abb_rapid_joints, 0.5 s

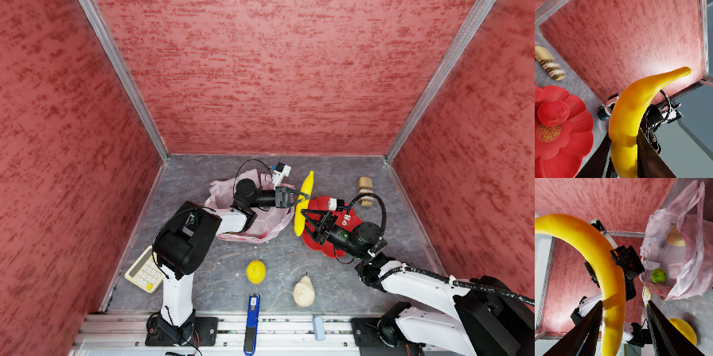R joints 31 74 19 55 -25 86, 277 -58 208, 57 82 -1, 6 -6 -100, 54. L joints -30 116 61 71 61 -74, 333 -62 233, -4 -99 13, -50 14 86, 25. Camera -51 59 798, 63 0 -77, 0 -100 1
T_ROB_R: MoveAbsJ [31.1,74.3,19.2,55.1,-24.6,86.4], vmax, fine, tool0;
T_ROB_R: g_MoveTo 54.0;
T_ROB_L: MoveAbsJ [-30.1,115.7,60.5,71.3,61.0,-74.0], vmax, fine, tool0;
T_ROB_L: g_MoveTo 25.3;

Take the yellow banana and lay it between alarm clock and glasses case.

T_ROB_R: MoveAbsJ [31.8,76.1,21.7,56.6,-23.2,86.1], vmax, fine, tool0;
T_ROB_R: g_MoveTo 41.9;
T_ROB_L: MoveAbsJ [-30.1,115.7,60.5,71.3,61.2,-73.9], vmax, fine, tool0;
T_ROB_L: g_MoveTo 20.3;
